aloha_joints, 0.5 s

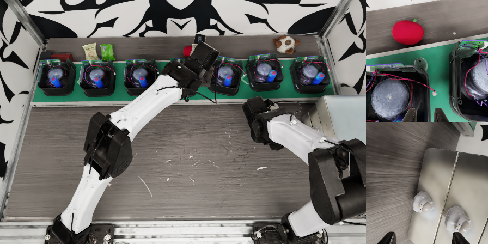R joints 17 97 52 -45 51 -3, 294 -356 76, 22 -75 -63, 22 -59 78, 50. L joints -41 139 128 -41 -20 -23, 504 -54 126, 65 -11 -75, -19 -98 -2, 16. Camera -17 -20 881, 41 2 -91, -1 -100 -2
[-0.708, 2.435, 2.243, -0.721, -0.347, -0.395, 0.19, 0.290, 1.686, 0.900, -0.777, 0.894, -0.047, 0.59]

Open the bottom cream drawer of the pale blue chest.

[-0.708, 2.435, 2.243, -0.721, -0.347, -0.395, 0.19, 0.324, 1.731, 0.812, -0.627, 0.983, 0.458, 0.59]
